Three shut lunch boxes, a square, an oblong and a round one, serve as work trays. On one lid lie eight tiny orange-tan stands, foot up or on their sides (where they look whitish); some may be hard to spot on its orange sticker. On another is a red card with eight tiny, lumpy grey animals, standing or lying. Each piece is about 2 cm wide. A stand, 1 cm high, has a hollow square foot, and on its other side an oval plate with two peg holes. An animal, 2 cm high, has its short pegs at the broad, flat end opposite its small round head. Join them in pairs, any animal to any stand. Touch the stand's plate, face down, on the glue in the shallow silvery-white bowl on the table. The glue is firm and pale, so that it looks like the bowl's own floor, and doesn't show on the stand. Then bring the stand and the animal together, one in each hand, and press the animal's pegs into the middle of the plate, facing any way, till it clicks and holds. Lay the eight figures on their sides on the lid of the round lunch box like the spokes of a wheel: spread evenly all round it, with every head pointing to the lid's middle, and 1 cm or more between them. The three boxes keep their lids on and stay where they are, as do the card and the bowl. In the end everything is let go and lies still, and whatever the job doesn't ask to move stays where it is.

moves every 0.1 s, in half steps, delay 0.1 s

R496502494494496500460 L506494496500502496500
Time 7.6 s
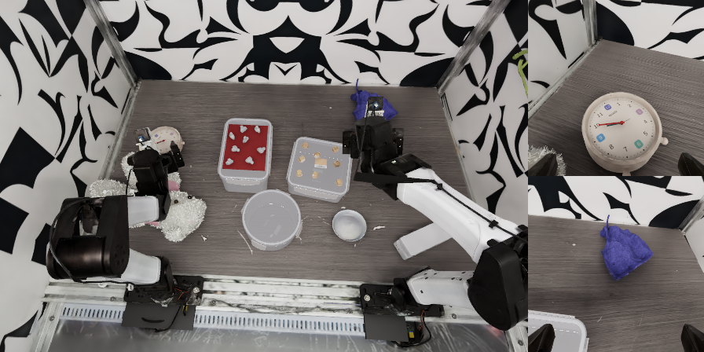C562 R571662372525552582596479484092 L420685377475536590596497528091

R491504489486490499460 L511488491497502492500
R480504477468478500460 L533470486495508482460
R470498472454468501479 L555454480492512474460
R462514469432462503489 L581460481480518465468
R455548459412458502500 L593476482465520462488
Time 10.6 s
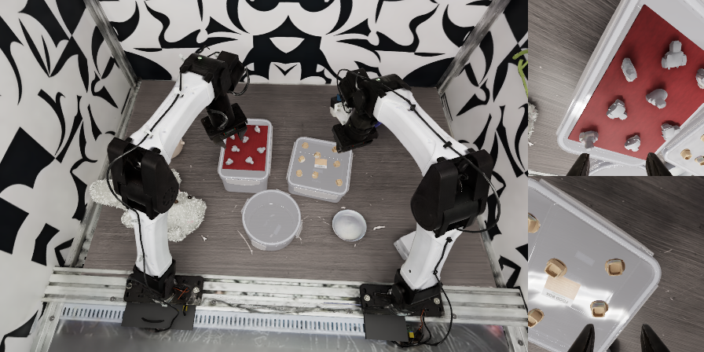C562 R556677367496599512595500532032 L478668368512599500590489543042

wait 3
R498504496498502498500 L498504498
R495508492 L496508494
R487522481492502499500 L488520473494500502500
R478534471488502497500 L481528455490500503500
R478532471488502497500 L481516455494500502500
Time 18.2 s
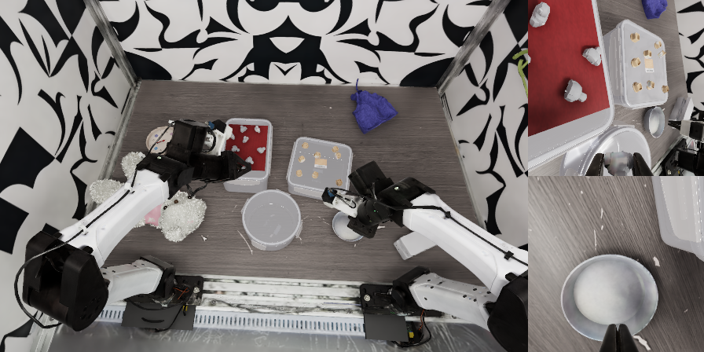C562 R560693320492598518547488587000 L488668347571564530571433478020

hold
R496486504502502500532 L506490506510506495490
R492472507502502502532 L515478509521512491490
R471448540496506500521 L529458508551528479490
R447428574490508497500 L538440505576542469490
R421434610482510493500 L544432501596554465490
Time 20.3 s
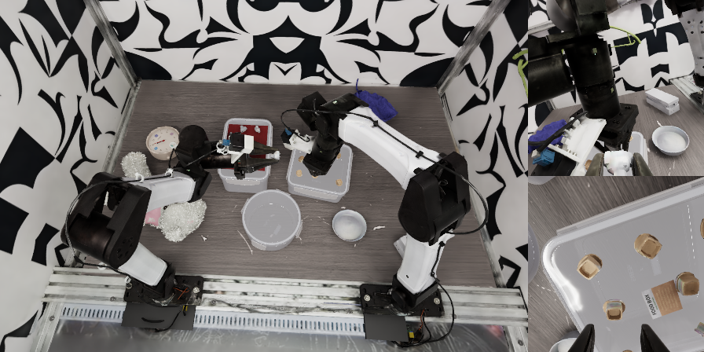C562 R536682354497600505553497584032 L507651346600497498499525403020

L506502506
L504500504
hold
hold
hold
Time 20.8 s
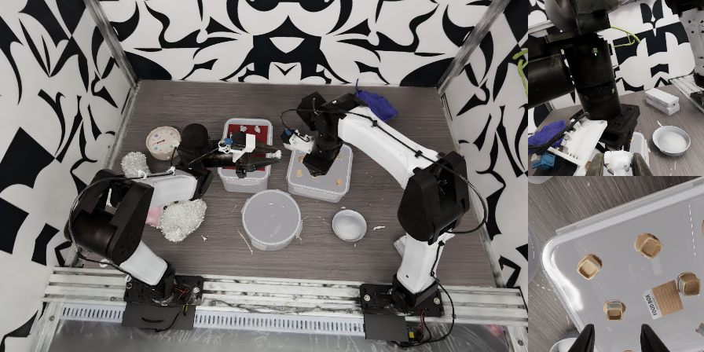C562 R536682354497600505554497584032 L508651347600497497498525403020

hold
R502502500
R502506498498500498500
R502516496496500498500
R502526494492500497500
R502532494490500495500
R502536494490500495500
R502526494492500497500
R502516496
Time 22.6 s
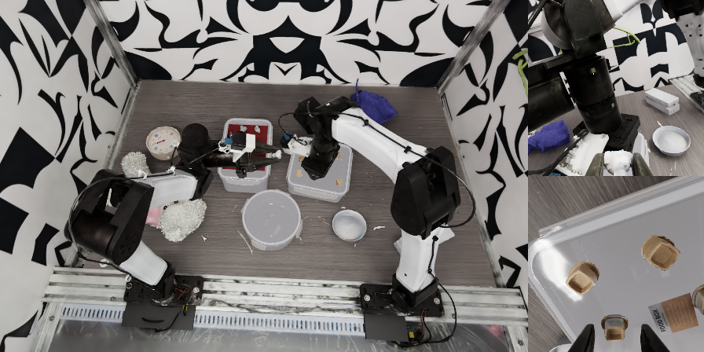C562 R536688354500600500554500584032 L508651347600497497498525403020

hold
hold
hold
hold
hold
R500498500500500500468
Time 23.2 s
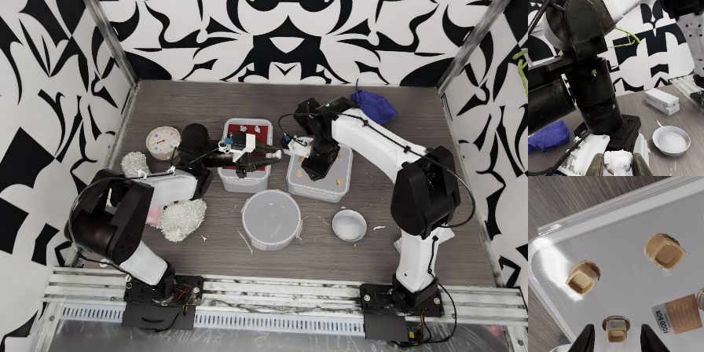C562 R536688353500600500554500584032 L508651347600497497498525403020

R500498500500500500468
R500500500500500500488
R500500500500500500488
R500500500500500500488
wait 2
R502484500506498504490
R504468498515496507490
R522450470527490514490
R542432445537484520490
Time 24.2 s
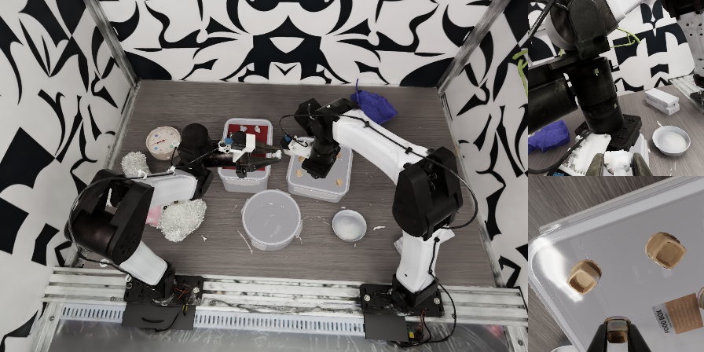C562 R537688352499600501554499584013 L508651347600497497498525403020

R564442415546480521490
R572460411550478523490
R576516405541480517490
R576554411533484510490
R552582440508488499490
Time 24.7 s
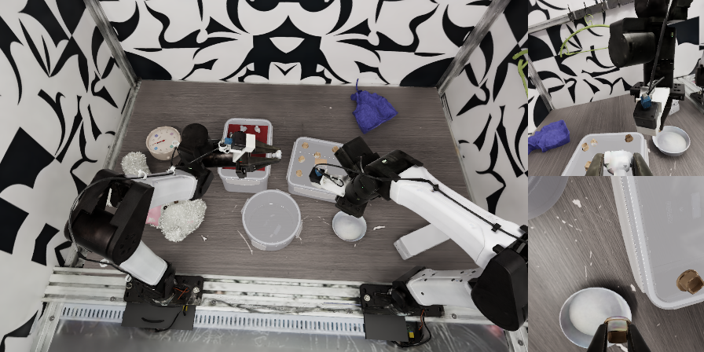C562 R553686327490598519546488588006 L508651347600497497498525403020

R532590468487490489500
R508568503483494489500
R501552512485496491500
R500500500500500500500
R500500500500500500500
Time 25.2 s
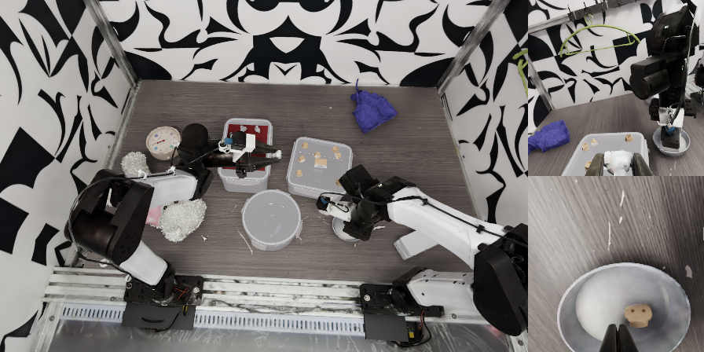C562 R559702318496600507542495591000 L508651347600497497498525403020

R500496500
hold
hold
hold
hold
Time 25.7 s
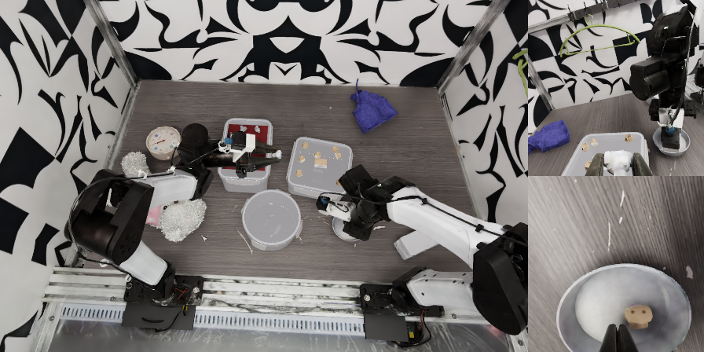C562 R559702318496600507542495591000 L508651347600497497498525403020

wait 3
R492488505507494512500
R484478507514488525500
R485464517531480546527
R488452527546472561527
R502470526544476557518
R508488526539478547500
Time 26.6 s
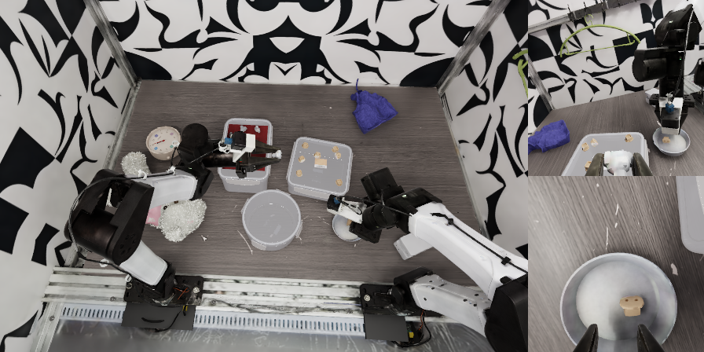C562 R561699319476595520541492591027 L508651347600497497498525403020

R503502520526482530500
R499500514519484519500
R489490517517486511500
R489486517515488507500
R493490513510492505500
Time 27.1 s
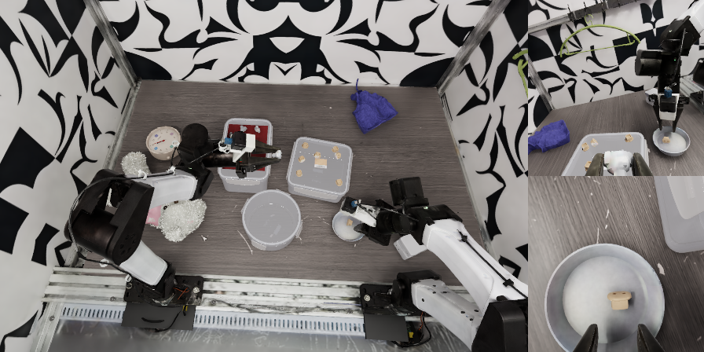C562 R564700320461588527539489591027 L508651347600497497498525403020

R495490510508494503500
R495492510508496503500
R495492508508496503500
R497494508506496502500
R498496504
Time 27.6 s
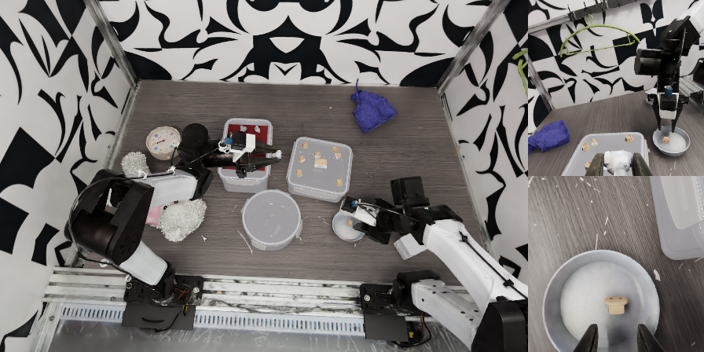C562 R563699321459586529537486592027 L508651347600497497498525403020

hold
hold
hold
R500502502496502500500
R498506504492500501500
R496516504484500499500
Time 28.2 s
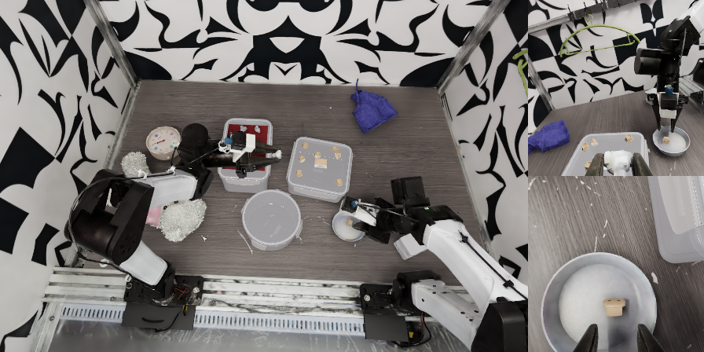C562 R563699321458586529536486592027 L508651347600497497498525403020

R495520510480498497500
R491520513480496497500
R491520513480496497500
R491512509486496499500
R492506507492498499500
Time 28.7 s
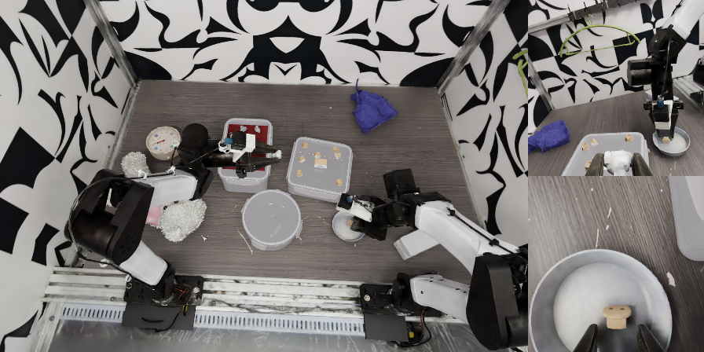C562 R562705322459590514535501594027 L508651347600497497498525403020

R496500502
hold
hold
hold
hold
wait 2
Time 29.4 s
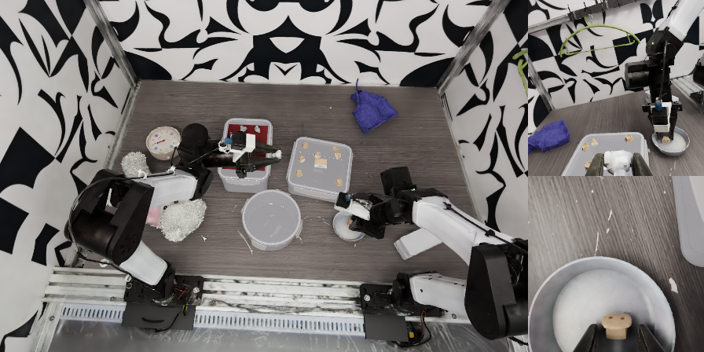C562 R561705323459590514534501594027 L508651347600497497498525403020

hold
hold
hold
hold
hold
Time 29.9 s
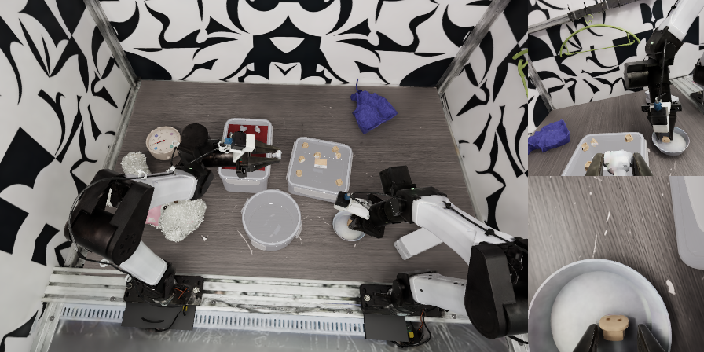C562 R561705323459590514534501594027 L508651347600497497498525403020

hold
hold
hold
R500500500500498500473
R498500500500498500473
R498500500500498500489
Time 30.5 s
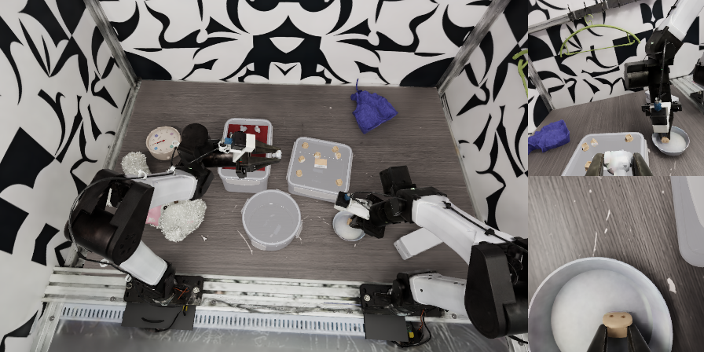C562 R561705323460590513534502594013 L508651347600497497498525403020

R500500500500500500488
R500500500500500500488
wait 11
R500486502506508504490
R500472504511516507490
R501430512521540521490
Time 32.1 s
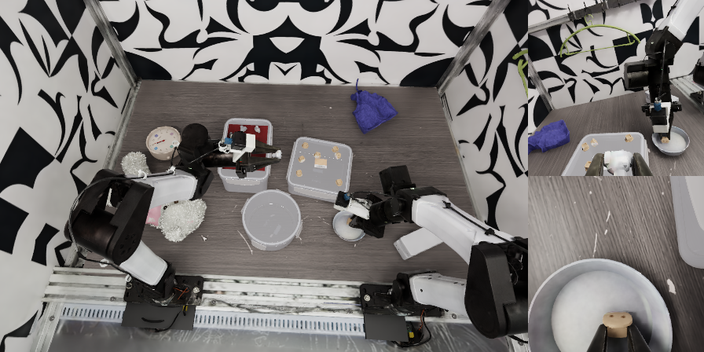C562 R561704323459590515535500594013 L508651347600497497498525403020

R503398514528560532490
R499398516511572543490
R493412520492576553490
R486448525460576557490
R482464531442576558490
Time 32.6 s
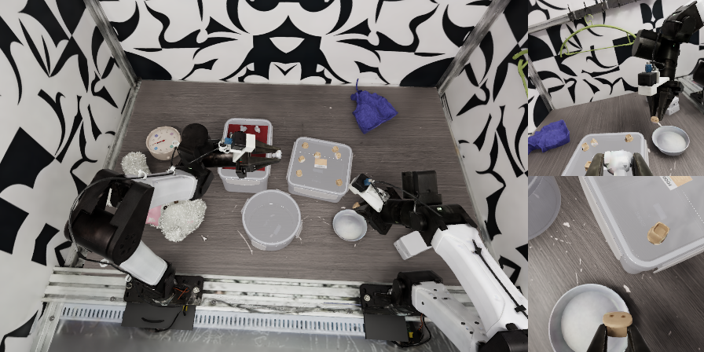C562 R562686327455579542566498575013 L508651347600497497498525403020

R478468538438576558490
R479472540436576556490
R478470536436576556490
R479466540438576554490
R479468540435576552490
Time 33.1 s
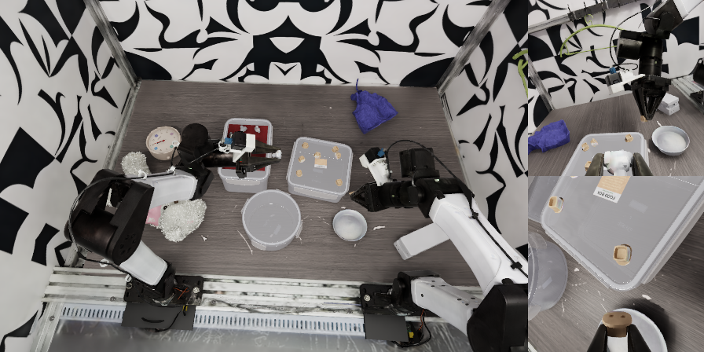C562 R559682334448579532585544530013 L508651347600497497498525403020

R478468538435576550490
R479468540433574551490
R478470538433574549490
R479470540431572547490
R480470537431572547490
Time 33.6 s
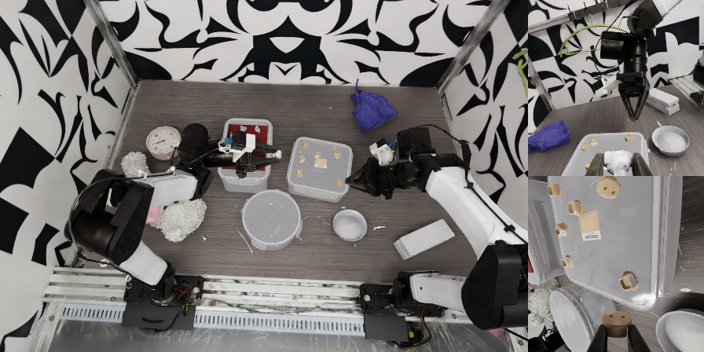C562 R555678342440576526569565470013 L508651347600497497498525403020

R481468539431570545490
R480470537429570543490
R483470539427568543490
R482474537425568541490
R482500535418566538490
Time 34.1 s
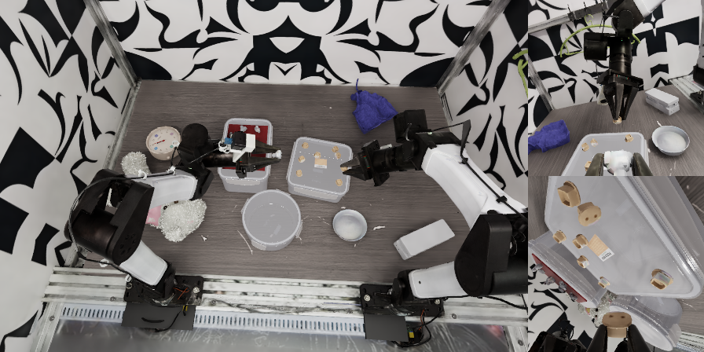C562 R552673350433571521531553421013 L508651347600497497498525403020

R484524535412562534490
R488552529418550528490
R490568523427538519490
R495552510451524513490
R496530506470514508490
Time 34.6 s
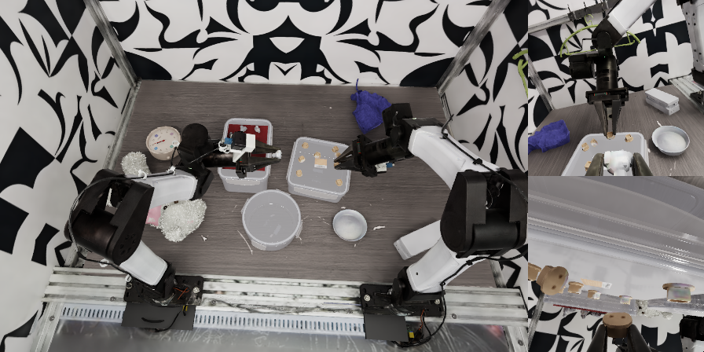C562 R549682357428569509497510401013 L508651347600497497498525403020

R498510502486508507490
R498504502492506507490
R498508500492504505490
R498510500492502505490
R500510500494502504490
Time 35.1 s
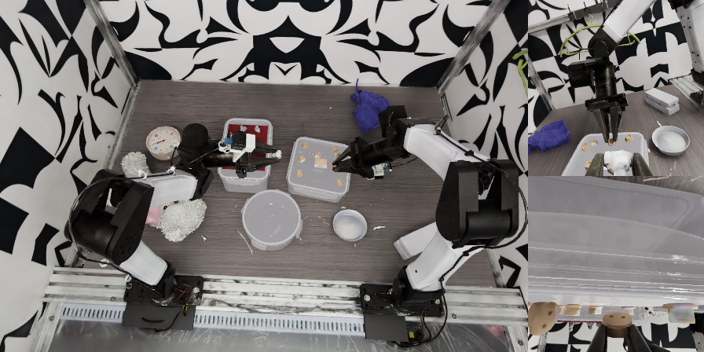C562 R549685357427568506492501400013 L508651347600497497498525403020

R500506502
hold
hold
R500500502498502504515
R500500502498502504515
R500500502498502504513
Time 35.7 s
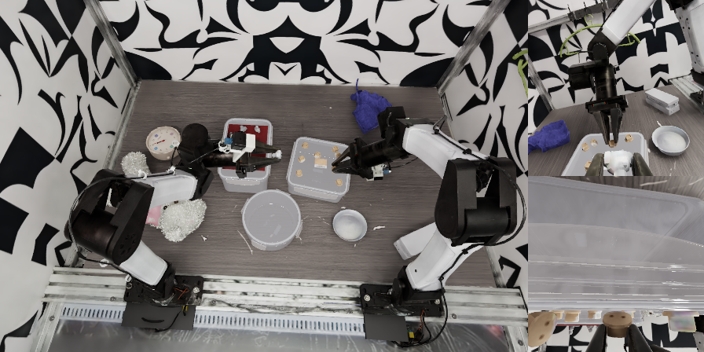C562 R549686357427568505492499400020 L508651347600497497498525403020

hold
hold
hold
hold
hold
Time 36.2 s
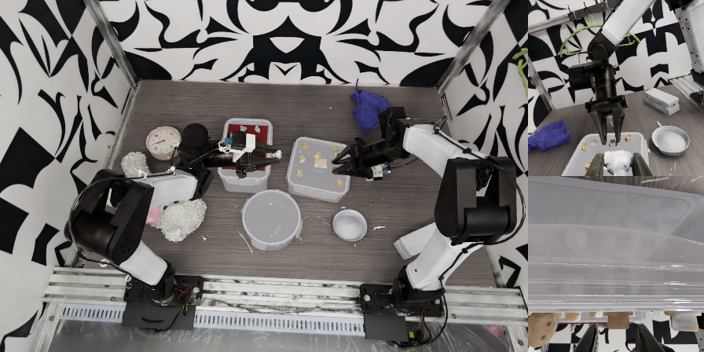C562 R549686357426567505491499400027 L508651347600497497498525403020

R512498495499502488500
R521492491499506478500
R531488488495508450505
R539480485495510424505
R532472492497504402500
R523476490497500390500
R517486491497498396500
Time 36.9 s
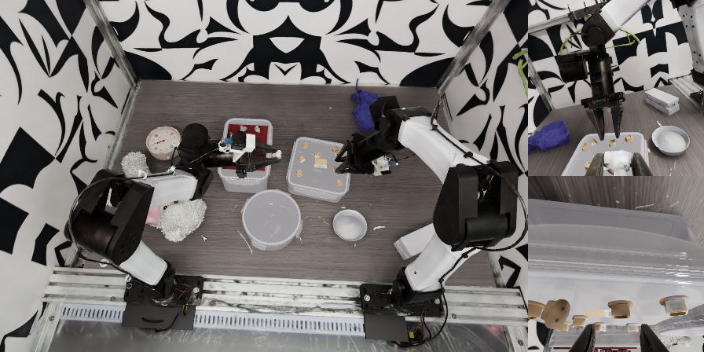C562 R550683358451587506490501401031 L508651347600497497498525403020

R518498493498500404500
R523512488495502426500
R525510490496502448500
R532504492500502466500
R530498494501502478500
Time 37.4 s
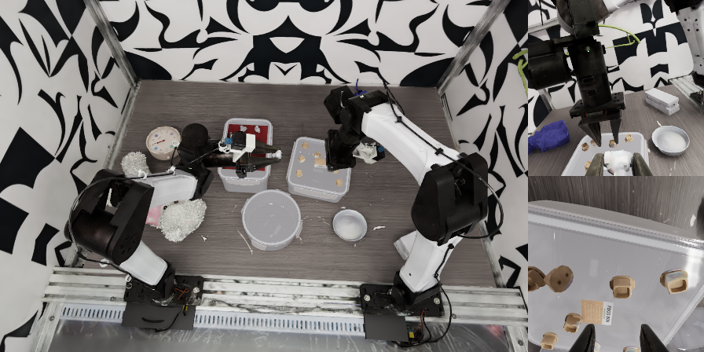C562 R546682358489599504495504400031 L508651347600497497498525403020

R524498496501502482500
R520496497501502486500
R518496497501500488500
R516496497501500488500
R514496497501500490500
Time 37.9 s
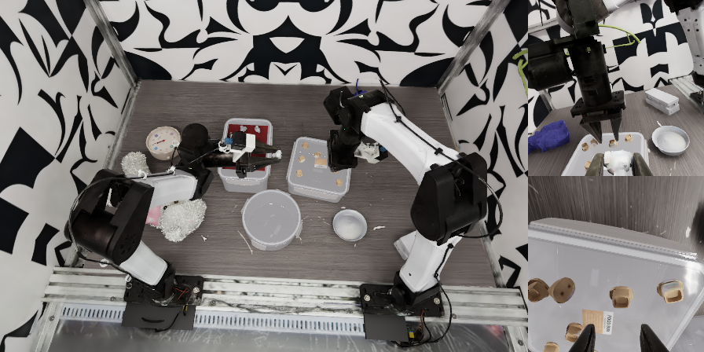C562 R549682358494600505494504400031 L508651347600497497498525403020

R508496499502500494500
R504498498
hold
hold
R496498498
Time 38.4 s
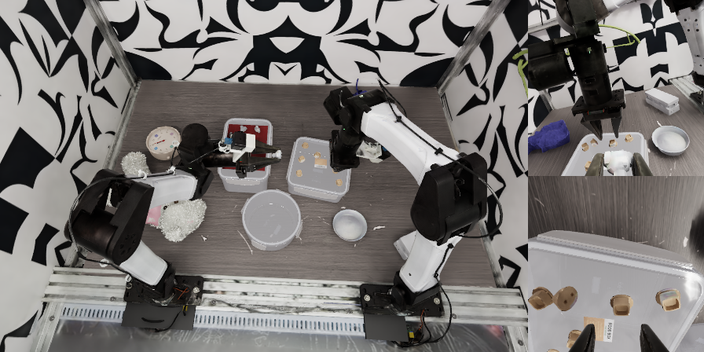C562 R550682358498600505494505400031 L508651347600497497498525403020

R496498498
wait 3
R500502500498496500500
R502504500498494500500
R502516498494490498500
R502526498492488497500
R502534498490490497500
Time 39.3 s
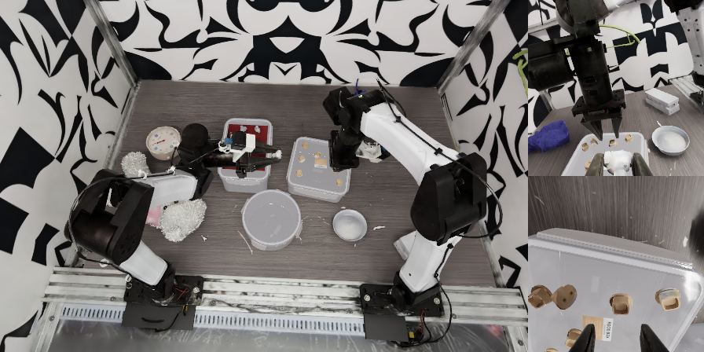C562 R550682358498600505495505400031 L508651347600497497498525403020

R502542498486492495500
R502538498488494497500
R502528498490496497500
R502516500494496498500
R502512500
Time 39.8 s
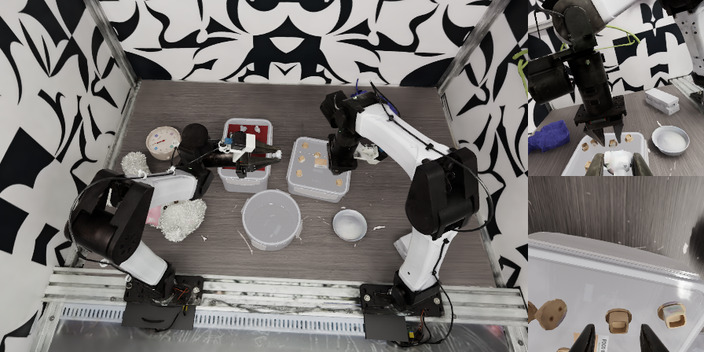C562 R550687357500600500498500400031 L508651347600497497498525403020

R502512500
R502512500
R502512500
R502510500
R502506500
hold
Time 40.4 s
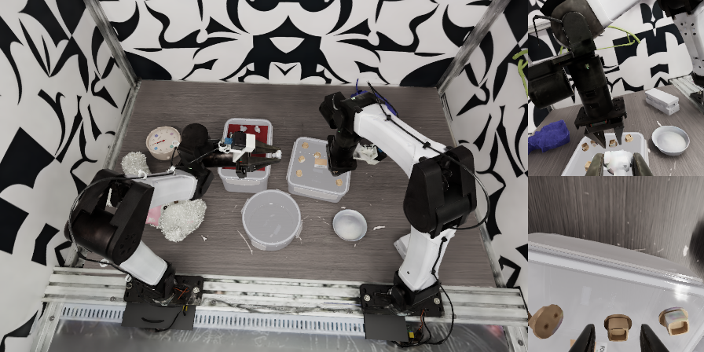C562 R550688357501600499499499400031 L508651347600497497498525403020

hold
hold
R498500500500500500469
R498500500500500500469
R500500500500500500488
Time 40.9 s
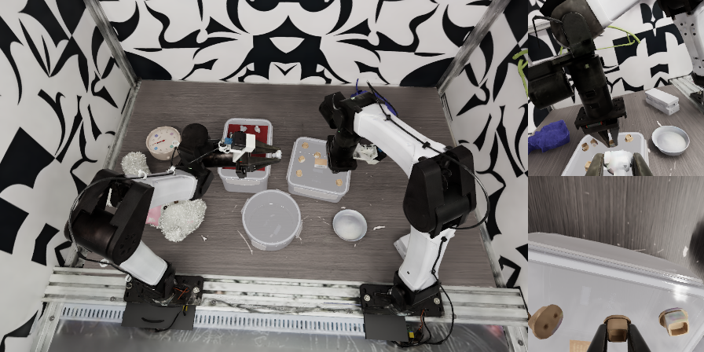C562 R550688357501600498500498400013 L508651347600497497498525403020

R500502500500502500488
R500502500500500500488
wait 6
R500488500504500502490
R498476502508500503490
R500446496521498509490
R499416492533494514490
R505410462541488517490
R510422439545482517490
R514476409537474512490
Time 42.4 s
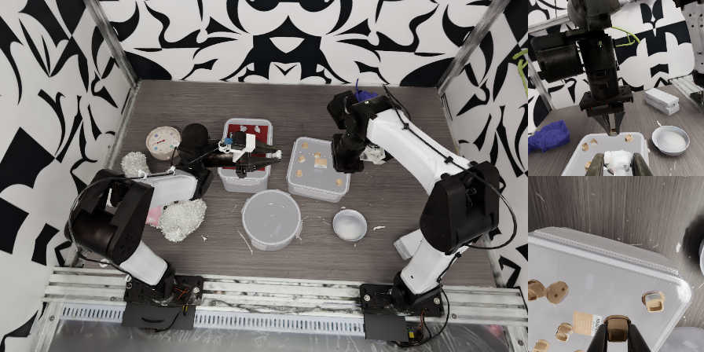C562 R552680353496599510502510401013 L508651347600497497498525403020

R513516399531470508490
R513562397520468505490
R513584401512468501490
R509594423498474496490
R504596442487478491490
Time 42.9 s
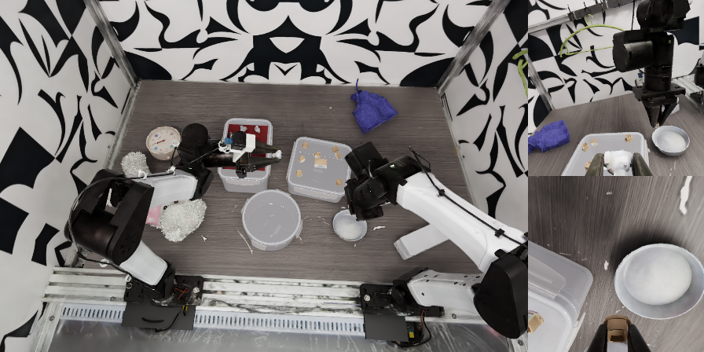C562 R559692324494599513521514403013 L508651347600497497498525403020

R498568476489486493490
R494546494492490495490
R492524507496494498490
R493516509498496498490
R493514509498496498490
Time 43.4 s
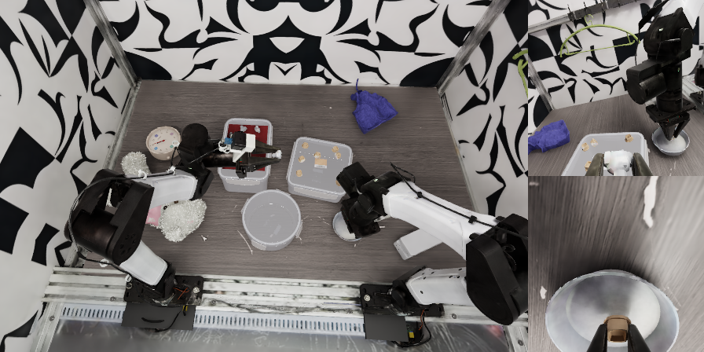C562 R560703319499600503526503404013 L508651347600497497498525403020

R493512511498498498490
R491508513498498500490
R491508513500498500490
R491510511
R491510511
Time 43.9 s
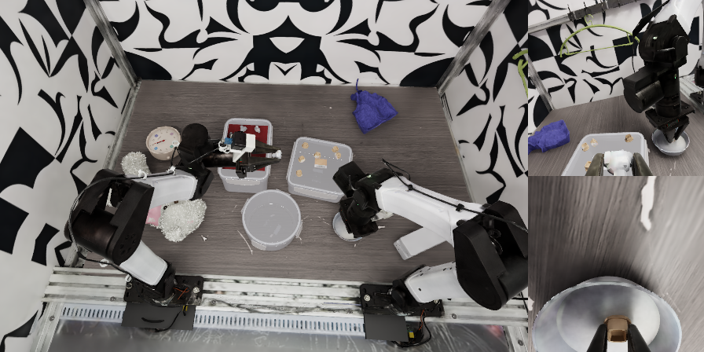C562 R560705319502600497526497404013 L508651347600497497498525403020

R491510511
R491510511
R491510511
R491510511
R491510511
R491508511
R491510511
R491510511
R481490517515490513490 L487504493488496503490
R471470522528482524490 L475510488474492504490
R452430529555460546490 L473510462458496505490
R438394534577442565490 L476506439448498504490
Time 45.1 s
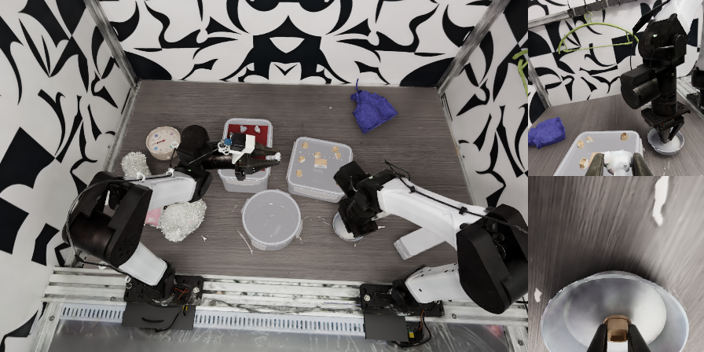C562 R558703320496600503531504405013 L507652345600498497497519402020

R430384537587424564490 L496500446458504503490
R426394539588412556490 L515496459470508502490
R422408537589404542490 L519498479482506501490
R420408535592402534490 L509500491488502503490
R418396536600400527490 L502500502494496500490
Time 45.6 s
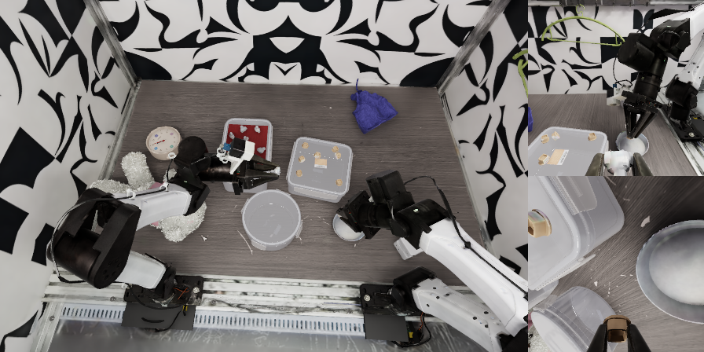C562 R549687324455582535556557439013 L507652336600498493493500400020

R416384536608400525490 L500498504
R418380534614402520490 L500496504
R422380529617402518490 L500496502
R424382525621406516490 L500496502
R425376523627408517490 L500496500
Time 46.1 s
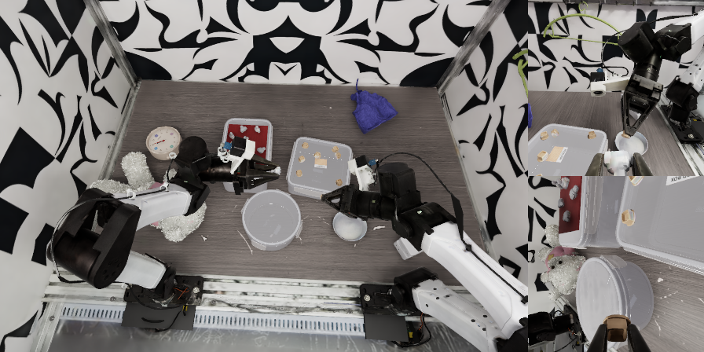C562 R536674329425555536562577511013 L508652336600499494494498400020

R425364523634410521490 L500496498
R428356525640412523490 L500496498
R435366522628424523490 L500496498
R443382518616434524490
R451412509586448520490
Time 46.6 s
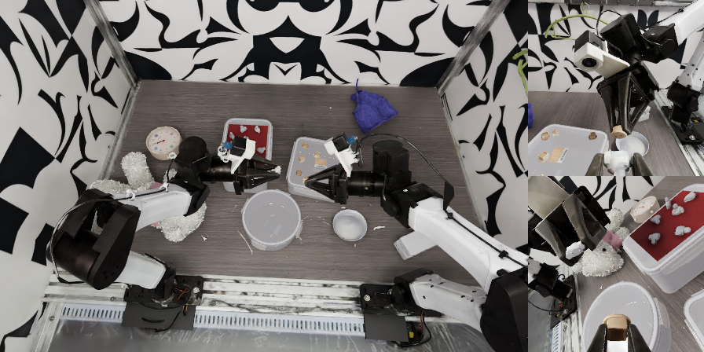C562 R524659335407530520534553578013 L508652336600499495495498400020

R454434503559460516490
R468448494539474511490
R479456489529482510490
R489460491523488510490
R492462495521490509490
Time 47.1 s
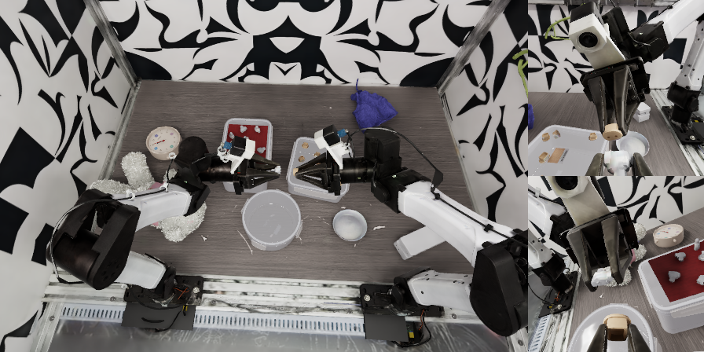C562 R518654337403522510517534592013 L508652336600498495495498400020

R492464495519492509490
R492466495517492509490
R494470494515494507490
R496478496510496505490
R498484498506498504490
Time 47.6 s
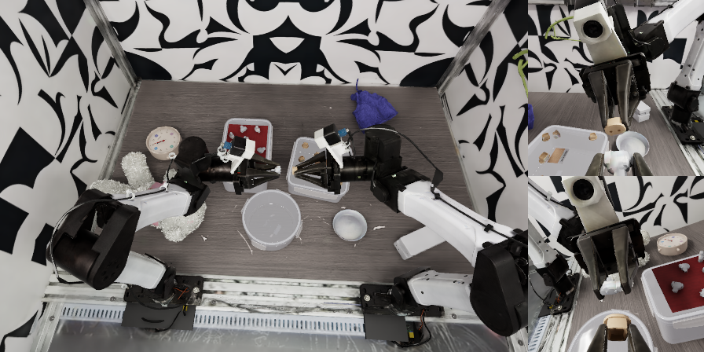C562 R517651336402519508513529595013 L508652336600498495495498400020

R500490498
R502494498
hold
hold
hold
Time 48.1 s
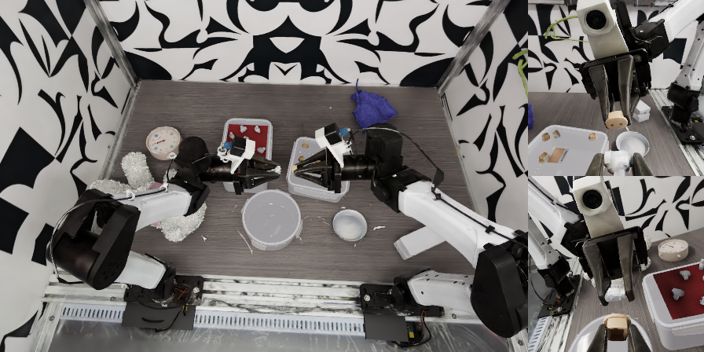C562 R517649336402517507512526596013 L508652336600498495495498400020

hold
hold
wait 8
R496500500502500500490 L502498498
R494498498 L504496496502502500490
R492496497504498502490 L508494493504502498490
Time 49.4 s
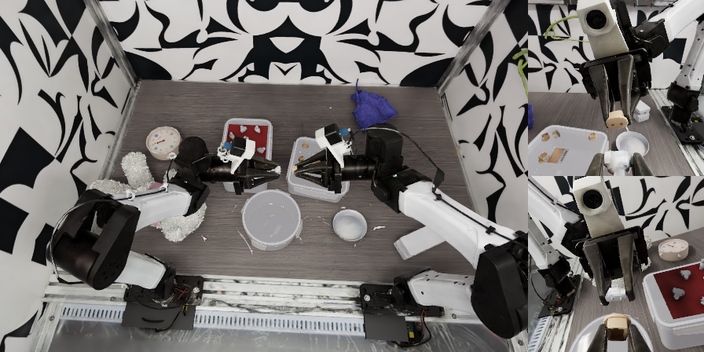C562 R517650336402517507512527596013 L508652336600498495495498400020

R488496495506498502490 L508492495
R488494497506498502490 L508492497
R490496499506498502490 L506492500504500498490
R494496500 L504492504
R494498502 L502494506
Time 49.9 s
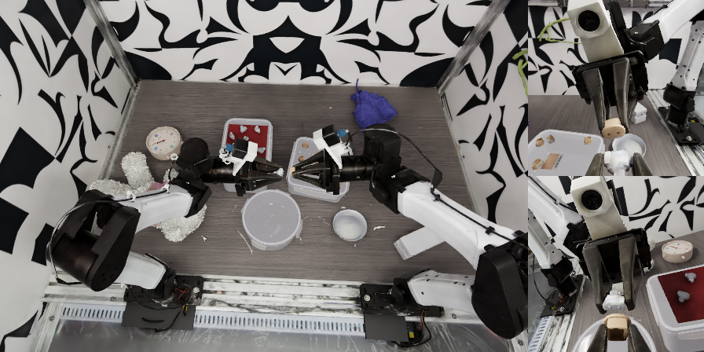C562 R516649335402517505510526596013 L509651334600498492492500400020

R494498502 L500494506
R496498502 L500496506
R496498502 L500496506
R496500504 L502496506
R498500504 L502498506
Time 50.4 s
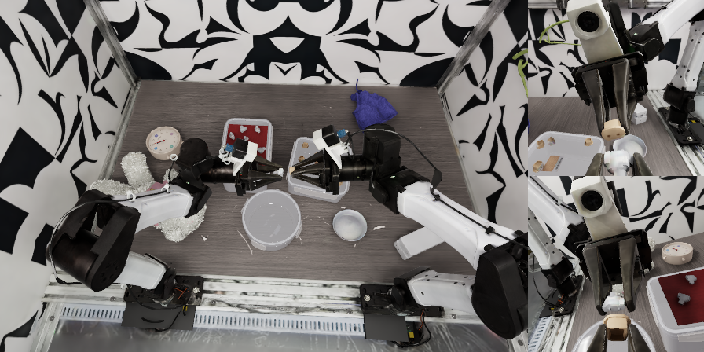C562 R516649335401516505509525596013 L509651334600497492492501400020

L502498506
L500498504
L500498504
hold
hold
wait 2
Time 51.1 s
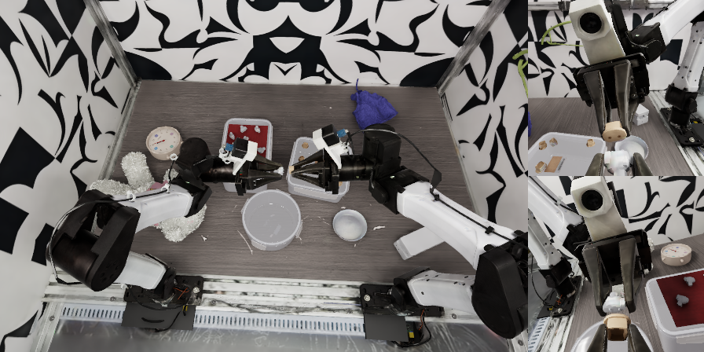C562 R515648335401516506510524597013 L509650335600497493493501400020

hold
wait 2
R498498498 L502502502
R496498496500498500490 L504500500
R494498494 L506498498502498498490
R491496493502498502490 L508496495
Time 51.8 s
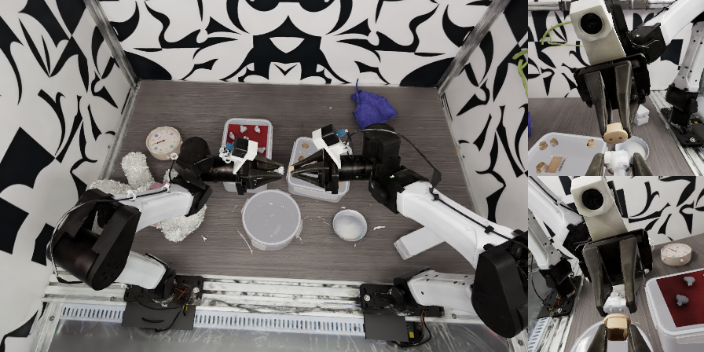C562 R515648335401516506509524597013 L509650335600497493493502400020

R489498493504496502490 L509494491504500498490
R489496493 L509494491
R489498493 L507494491504500498490
R491496493504498502490 L509494491
R493496492 L506494494
